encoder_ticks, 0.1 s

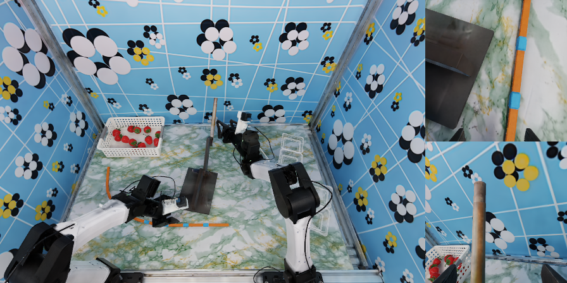R joints 19 120 71 52 -10 27, 560 -91 221, 88 47 4, 44 -79 -44, 72. L joints -27 79 38 -23 27 49, 221 108 69, 12 -57 -81, -99 -16 -3, 51. Camera -91 -39 909, 62 0 -78, 0 -100 -1
2260,3418,2857,2642,1937,2353,72,1744,2948,2476,1781,2356,2601,51

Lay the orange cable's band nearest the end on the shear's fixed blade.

2269,3437,2886,2663,1930,2363,71,1691,3002,2517,1742,2374,2646,50
